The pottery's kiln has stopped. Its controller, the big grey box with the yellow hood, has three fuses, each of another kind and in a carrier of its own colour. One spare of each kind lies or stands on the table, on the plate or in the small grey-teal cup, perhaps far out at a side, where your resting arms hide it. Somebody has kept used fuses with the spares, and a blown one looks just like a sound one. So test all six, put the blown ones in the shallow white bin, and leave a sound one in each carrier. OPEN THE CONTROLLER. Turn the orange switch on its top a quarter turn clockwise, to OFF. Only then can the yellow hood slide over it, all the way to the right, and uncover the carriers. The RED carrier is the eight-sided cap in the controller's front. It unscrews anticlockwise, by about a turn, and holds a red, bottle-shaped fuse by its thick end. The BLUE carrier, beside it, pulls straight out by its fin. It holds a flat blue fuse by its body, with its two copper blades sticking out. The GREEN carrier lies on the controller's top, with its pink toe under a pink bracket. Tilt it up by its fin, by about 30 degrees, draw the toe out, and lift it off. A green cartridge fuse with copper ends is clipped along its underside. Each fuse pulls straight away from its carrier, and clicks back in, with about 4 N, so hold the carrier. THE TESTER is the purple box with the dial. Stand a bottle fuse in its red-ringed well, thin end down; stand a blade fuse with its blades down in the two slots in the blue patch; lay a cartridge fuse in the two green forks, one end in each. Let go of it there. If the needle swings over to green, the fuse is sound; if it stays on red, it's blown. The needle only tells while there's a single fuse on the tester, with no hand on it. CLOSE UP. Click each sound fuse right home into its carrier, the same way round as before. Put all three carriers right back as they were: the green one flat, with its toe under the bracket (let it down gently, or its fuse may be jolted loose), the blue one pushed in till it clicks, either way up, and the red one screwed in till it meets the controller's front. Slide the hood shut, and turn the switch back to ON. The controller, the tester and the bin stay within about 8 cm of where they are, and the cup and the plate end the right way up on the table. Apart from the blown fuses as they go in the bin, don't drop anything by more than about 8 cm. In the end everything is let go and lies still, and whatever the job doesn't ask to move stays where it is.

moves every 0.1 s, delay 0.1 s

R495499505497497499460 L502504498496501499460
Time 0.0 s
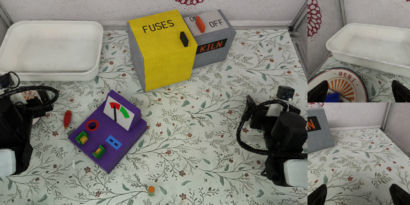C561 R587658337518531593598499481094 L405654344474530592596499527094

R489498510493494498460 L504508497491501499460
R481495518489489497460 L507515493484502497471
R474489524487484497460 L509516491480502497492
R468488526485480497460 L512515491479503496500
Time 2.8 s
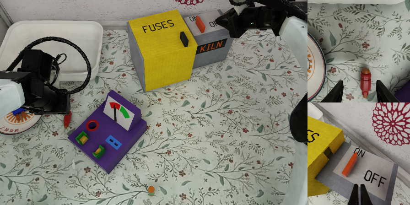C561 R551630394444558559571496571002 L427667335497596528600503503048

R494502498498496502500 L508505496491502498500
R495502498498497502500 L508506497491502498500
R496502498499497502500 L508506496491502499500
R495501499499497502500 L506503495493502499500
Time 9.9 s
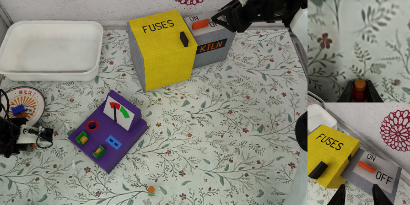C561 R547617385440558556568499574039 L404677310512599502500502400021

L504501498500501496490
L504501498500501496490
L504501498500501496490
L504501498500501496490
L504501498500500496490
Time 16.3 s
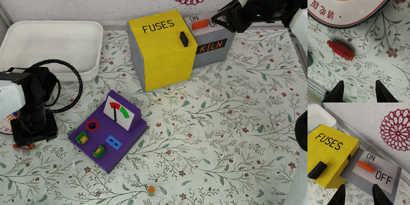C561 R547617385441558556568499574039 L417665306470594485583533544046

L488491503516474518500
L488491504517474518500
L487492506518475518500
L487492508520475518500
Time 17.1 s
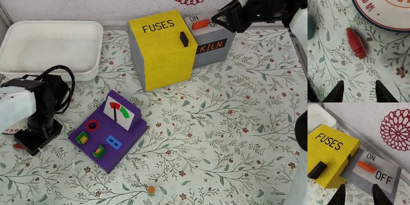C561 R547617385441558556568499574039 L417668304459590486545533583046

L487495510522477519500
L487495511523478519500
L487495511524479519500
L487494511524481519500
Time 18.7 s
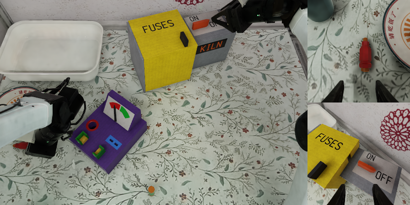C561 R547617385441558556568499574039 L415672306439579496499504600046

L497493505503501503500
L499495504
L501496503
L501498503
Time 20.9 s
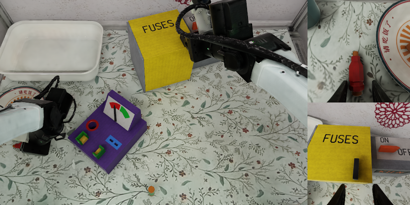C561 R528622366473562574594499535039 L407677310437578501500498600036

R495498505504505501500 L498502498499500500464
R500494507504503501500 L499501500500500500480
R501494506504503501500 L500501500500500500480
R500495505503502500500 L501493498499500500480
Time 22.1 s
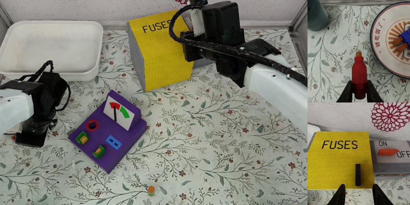C561 R526622367476557578595499530039 L412664310447585498501503600020

L532478504497502481490
L535477507498503478490
L538479505496503476490
L542476509496503472490
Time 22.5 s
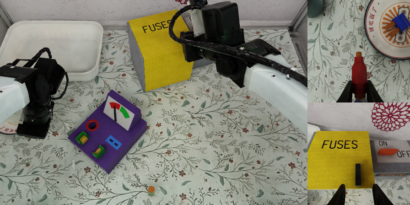C561 R526622367476558578595499530039 L420657314463593498503503600020

L544476511497503470490
L544479508496504469490
L542479505495504469490
L541478505495504468490
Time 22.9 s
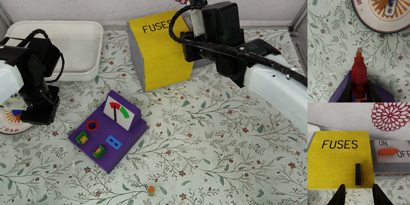C561 R526622367476558578595499530039 L431650319487599499507502600020

L541477505496504468490
L541477504497504468490
L541476503498505467490
L540476503498504467490
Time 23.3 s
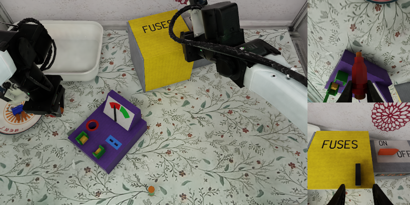C561 R526622367476558578595499530039 L439645322512599496511502599020

L538476503499504467490
L537476502499504467490
L536476501500503466490
L534478500500503466490
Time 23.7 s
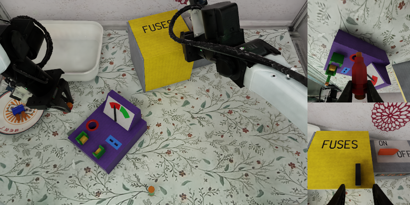C561 R526622367476558578595499530039 L446641324537593494515501599020

L533480499499502466490
L530488494497501467490
L528496489495500468490
L523501488494500472490
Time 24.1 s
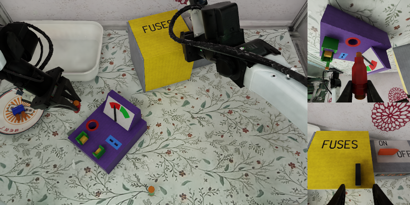C561 R526622367476558578595499530039 L451639323559580491517499599020

L519501492496499476490
L516495498499499482490
L513490501501499486490
L512487504502499489490
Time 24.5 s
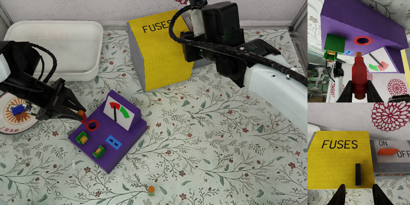C561 R526622367476558578595499530039 L454643319570570485517503598020

L510487503501498491490
L510493503501498491490
L509498503500498492490
L508503502500498493490
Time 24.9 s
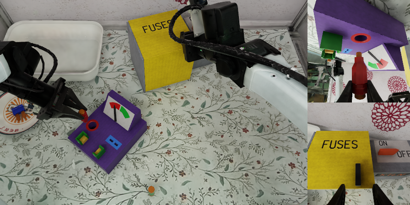C561 R526622367476558578595499530039 L454643319572568486518502598020

L507505502500498493490
L507504502500498494490
L507502503500498494490
L507501504501498494490
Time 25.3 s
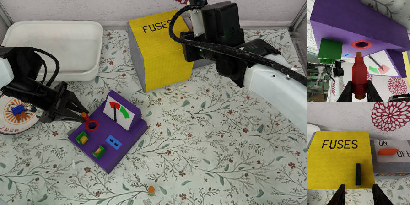C561 R526622367476558578595499530039 L455646319573567486517502598020

L507502503500498494490
L507502502500498494490
L507500502500499494490
L507496502500499494490
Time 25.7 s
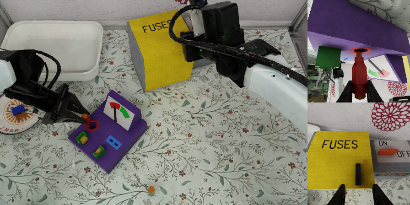C561 R526622367476558578595499530039 L455649319573567486517501598020

L507494503500498494490
L507493502500498494490
L507493502500498494490
L507492501499498494490
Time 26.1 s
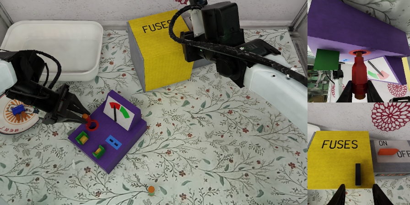C561 R526622367476558578595499530039 L455650320573567487517501598020

L506493501499499495490
L504495500499499496490
L502497500
L501498499
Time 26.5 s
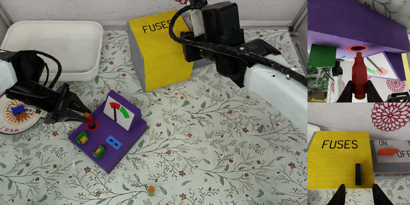C561 R526622367476558578595499530039 L456648320576564488516500599020

hold
hold
hold
R500504504 L500508499497500501490
R500507508 L500515499495500502490
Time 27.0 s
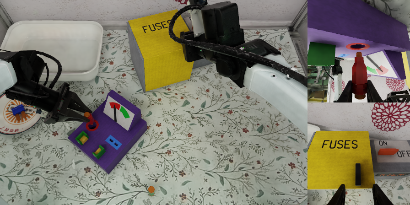C561 R526622367476558578595499530039 L456648320577563488516500599020

R498513513 L500519499496500502490
R497514518 L500519499
R496509519 L500522499502501502490
R495503519504500501500 L499525501505501502490
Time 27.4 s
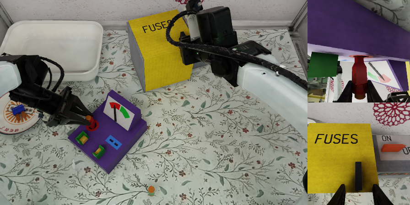C561 R525630370477561576595498530039 L456652319577562485515505599020

R496494514505500502472 L499525502505501502490
R498494511503500501472 L499523502505501502490
R501494508502500501486 L499518500503501503490
R501494507 L499513499502501503490
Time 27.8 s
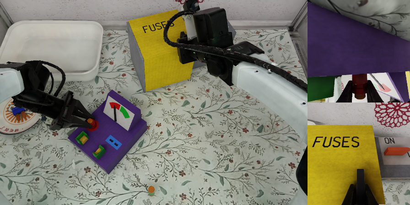C561 R524631372476559577595499530013 L456658320577562487515502599020

R510494509 L499507500502501503514
R519494511 L499506500501501503514
R533494515 L499505499501501503513
R543494518 L499505499501501503500
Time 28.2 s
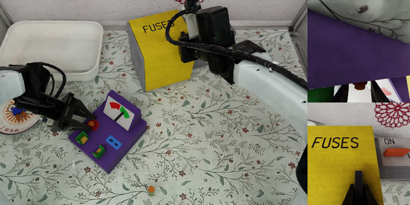C561 R525631373474559576595500532012 L456659320577562488515501599033

R540494516503501499500 L498505500501501503500
R542494516503501499500 L495500501
R542495516503501498500 L493496502
R537495514503500499500 L493494502
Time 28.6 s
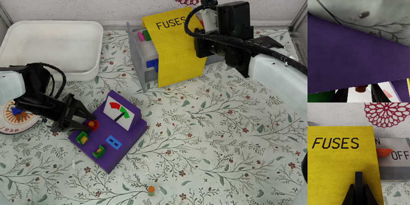C561 R536631377474559576595501532012 L456660319576564488515501599033

R543495517503501499500 L491489502
R545494517502501498500 L487485503
R540494516 L488485502
R539494515502502498500 L489485500
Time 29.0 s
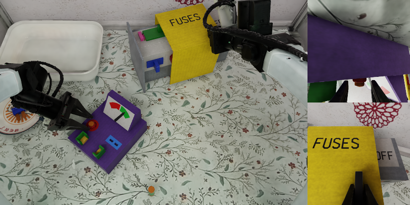C561 R547631381474559576595501532012 L454658320576564488514501599033

R535494514503501498500 L491487498
R533494513503501498500 L491487499
R527494511502502498500 L493489500
R525494510502502498500 L495491500
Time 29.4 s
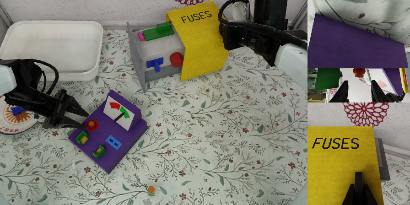C561 R556631384474559577595500532012 L452656320576564488515501599033

R522494509502502498500 L497494499
R523493509502503498500 L497494499
R523494509503504498500 L497494500
R522493508503504498500 L497495500
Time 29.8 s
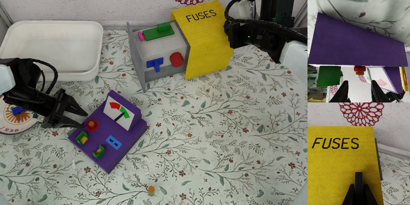C561 R559631385474559576595500532012 L451655320576564488515501599033

R521493508503503498500 L497495501
R522493508503504498500 L498497500
R524493509503504498500 L499498500
R521493508502504498500
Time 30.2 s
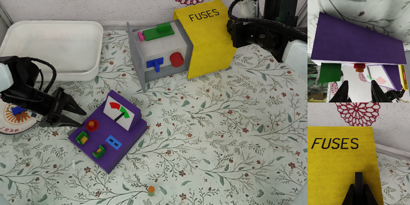C561 R561631386475559577595500531012 L450654320575564487515501599033

R519493507502503498500
R516493506502503498500
R514493505503503498500
R513493505503503499500
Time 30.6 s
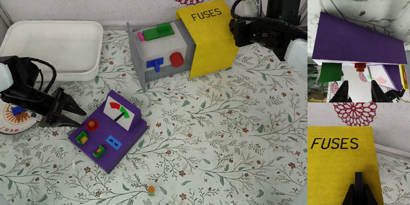C561 R563631386476559577595499531012 L450654320575564487516501599033

R513493505503503499500
R512493505503503499500
R511494504502503499500
R511494504502503499500
R510494504502503499500
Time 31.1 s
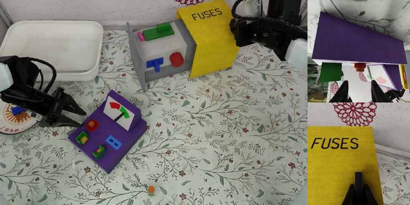C561 R564631386475559577595499531012 L450654320575564487516501599033

R510494504502503499500
R510494504503503499500
R509494504503503499500
R509494504503503499500
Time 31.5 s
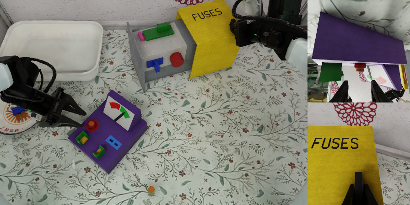C561 R564631386475559576595500531013 L450654320575564487516501599033

R509494504503503499500
R508494504503503499500
R508495504502503499500
R508495504502503498500
R508494504503503498500
R508494504503503499500
R508494504503503499500
R508494504503503499500
R508494504503503498500
R504493501502502499517 L502499499503504501514
R500491499502501499517 L503499499506507502514
R498485491502499500509 L504498498510512504507
R496478483 L505497497512516506500
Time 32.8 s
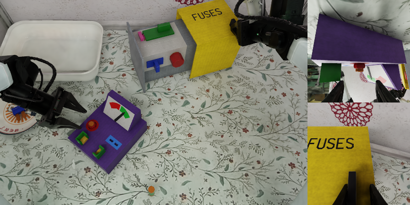C561 R566631387477559577596499530030 L450654320574566487518499598046

R497473478 L505496497514520508500
R499468472 L505495496515521509500
R494469465501500504530 L503495495515521510500
R487473460501502507530 L502496495514521511500
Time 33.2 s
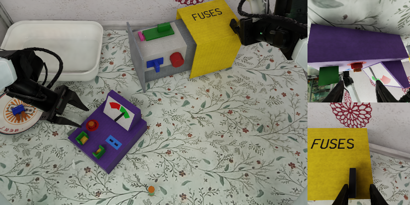C561 R567626384478558578596498529037 L451653321567572485534487593046

R474479454502503512516 L501496496514521512500
R454488450502501518500 L500497498514521513500
R441496451503500522500 L499497499515520514500
R435496455506499524500 L499496500515519515500
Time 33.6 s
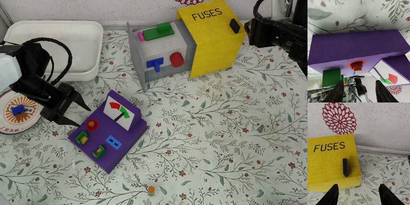C561 R572617373487551585599502514060 L451653321556581485553479582046

R432499460509498525500 L498496502516519515500
R432502463511497525500 L498496505516518515500
R443503472508495520500 L498497506513514511500
R443507475509494520500 L498497508514513512500
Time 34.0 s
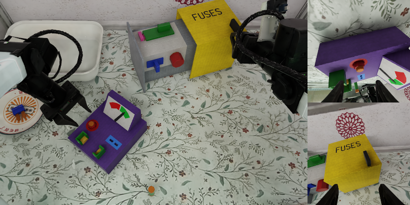C561 R560618363485539591598519508060 L451652320542590487569478569046

R442510476511493522500 L498497509516514512500
R447512476508492518500 L499496508514512510500
R444514479508490519500 L500496508516512511500
R444512483510490521500 L499498508516513512500
